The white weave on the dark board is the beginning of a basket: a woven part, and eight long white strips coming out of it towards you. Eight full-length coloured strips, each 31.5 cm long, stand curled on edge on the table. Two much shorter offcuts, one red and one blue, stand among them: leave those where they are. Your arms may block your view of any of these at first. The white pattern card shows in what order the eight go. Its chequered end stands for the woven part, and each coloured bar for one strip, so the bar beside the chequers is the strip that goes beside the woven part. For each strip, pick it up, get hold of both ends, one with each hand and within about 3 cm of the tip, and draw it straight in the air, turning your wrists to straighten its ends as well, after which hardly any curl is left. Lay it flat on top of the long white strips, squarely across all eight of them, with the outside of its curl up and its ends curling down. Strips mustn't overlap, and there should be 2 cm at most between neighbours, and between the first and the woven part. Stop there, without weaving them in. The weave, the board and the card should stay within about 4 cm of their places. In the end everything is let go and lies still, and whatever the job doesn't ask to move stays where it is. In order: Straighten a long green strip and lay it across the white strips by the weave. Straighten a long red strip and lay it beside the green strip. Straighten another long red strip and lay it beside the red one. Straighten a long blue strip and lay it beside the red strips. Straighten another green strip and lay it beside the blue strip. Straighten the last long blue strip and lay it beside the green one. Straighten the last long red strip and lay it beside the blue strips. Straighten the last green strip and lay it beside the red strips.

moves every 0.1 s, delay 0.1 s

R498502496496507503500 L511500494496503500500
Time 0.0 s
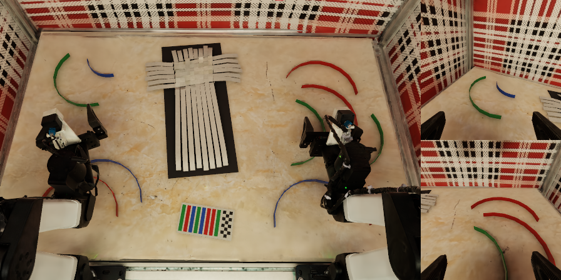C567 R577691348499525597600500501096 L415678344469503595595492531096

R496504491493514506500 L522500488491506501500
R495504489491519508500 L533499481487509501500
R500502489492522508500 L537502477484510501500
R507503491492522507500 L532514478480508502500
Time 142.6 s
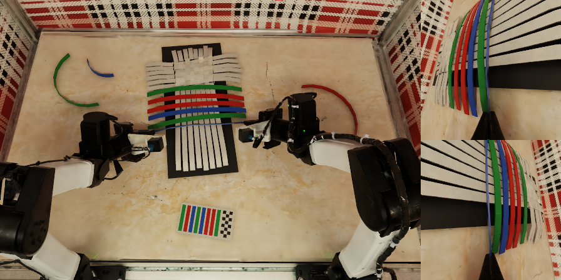C567 R527708353432556547498435576001 L462708345559555559514565426001

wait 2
R499504504 L499503501
R497507508 L498507502
R498508508 L498508501
R499507505 L500506500
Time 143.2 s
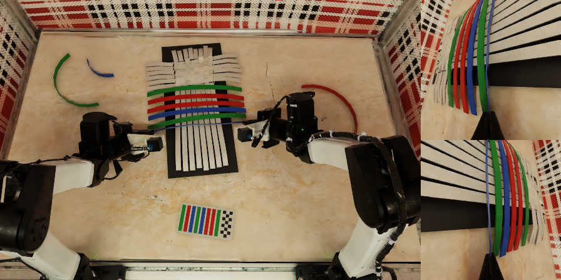C567 R526709354431557546498436577001 L461710345558555560514565425001

R501504503 L501503499
R501504501 L502503498
R501504501 L502503498
R502504500 L502503497
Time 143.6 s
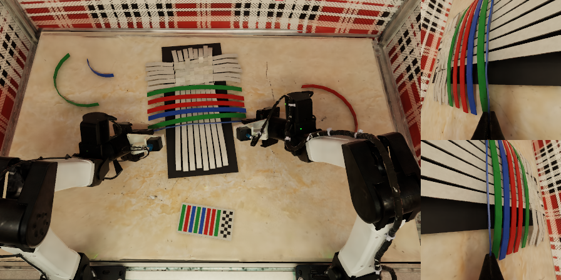C567 R526710355431556546498435576001 L460710346558555560514566426001

R502504500499501500526 L502503497500501500526
R502504500499501500526 L502503497499501500526
R501504499499501500518 L504502496499501500518
L507499496
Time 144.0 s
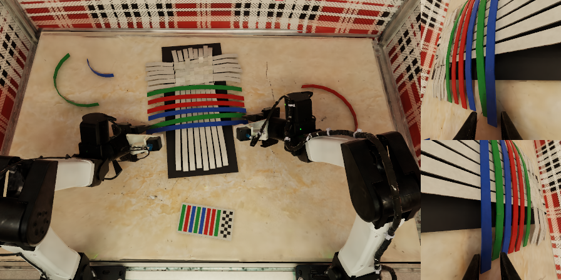C567 R526711355433557547498435576026 L459711346555556561515566426026

L507498496500503498500
L505497497500503498500
R505491493 L501489492501503498500
R511483487 L497481486501502498500
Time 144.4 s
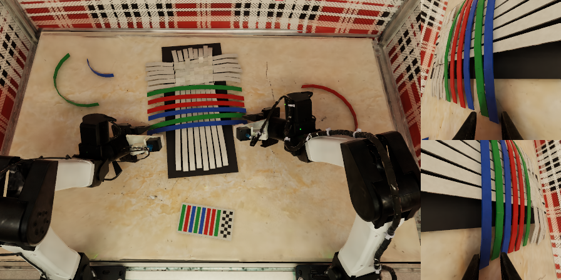C567 R526711355433557547498435576026 L459711346556557561515565426027

R518475484498506503500 L494472479497497496500
R520467484498512506500 L493465478494492494500
R522470487496518509500 L497469475489487492500
R525478490495522510500 L500477472485482490500
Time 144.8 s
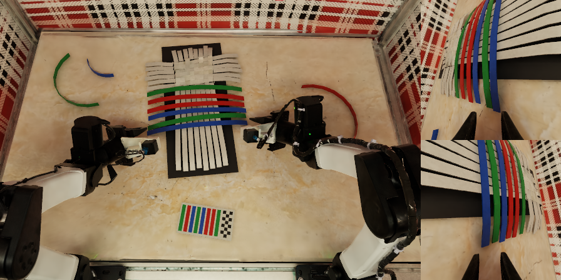C567 R532705350435556552507437577026 L458700340555554563520565427027

R530484495494525510500 L504486470481479490500
R532485499495526510500 L508489469480478490500
R532485502496527510500 L508489472480476490500
R532486503497527510500 L507490472480475490500
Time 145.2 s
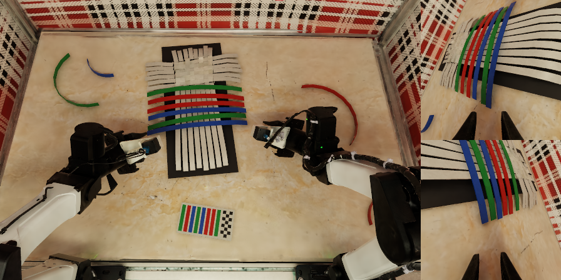C567 R540704347443556560528444578026 L462694332552557564535554423027

R533488503497527510500 L506492473480474490500
R534488504497527510500 L505490474480473491500
R535487504498527510500 L505485477482472491500
R534487503498527510500 L505479480484472491500
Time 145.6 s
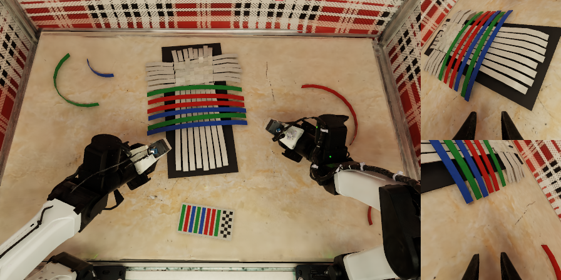C567 R551703347458556571554453570026 L468691320545566561555533424027

R534488502498527510500 L505476481485471490500
R535489502497527510500 L504478480485471491500
R535490501497528510500 L504478479484471491500
R536492500496528510500 L504478478485471491500
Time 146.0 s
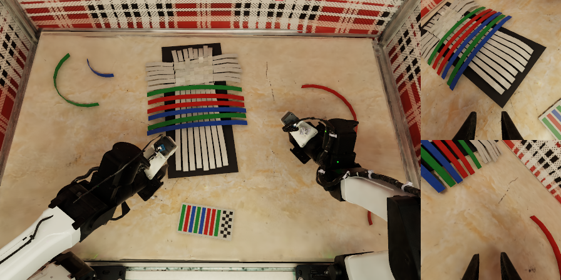C567 R559702347471556577572460557026 L473685313539571559570519431027

R536494497495528510500 L503478479486471491505
R537496496495527510500 L502479480487472492505
R537497495495527510500 L497486488491478495500
R536497494495527510500 L492492496495483498500
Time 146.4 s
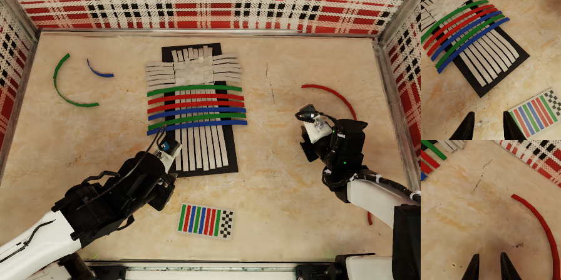C567 R569701347486558580588470538026 L478679306534576556583503445031

R535497494494527510500 L489496501498488500500
R535495495495528509500 L492495504500492500500
R536493497495528509500 L494492505501495500500
R536490499496528509500 L496491505502496500500
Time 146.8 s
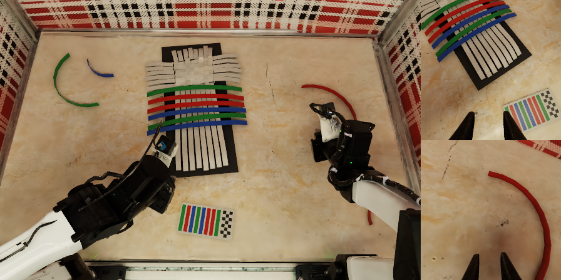C567 R580703345503565576597481513026 L477680304530578555588500453031

R537491499497528509500 L497492505502497500500
R536493498497528509500 L498494504
R534498497496527508500 L499497502
R533502496495527508500
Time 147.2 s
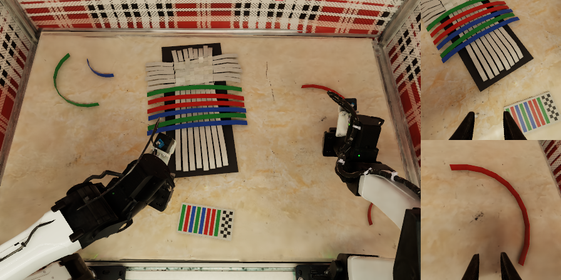C567 R590702344515568572599489490026 L477678305528577557589500455031

R524503497496520506500
R522506495496519505500
R520505496497517505500
R520504498497517504500
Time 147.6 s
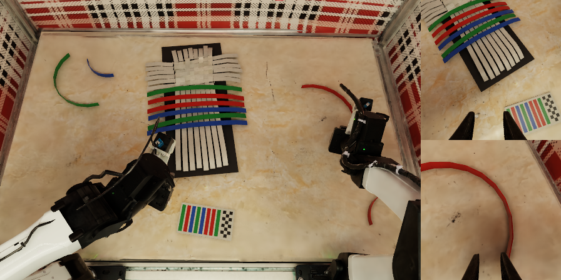C567 R597705343524574563595495469026 L476678305528577557589501455031

R516501499498513503500
R513500500499511502500
R512500499499510502500
R513501500499511501500
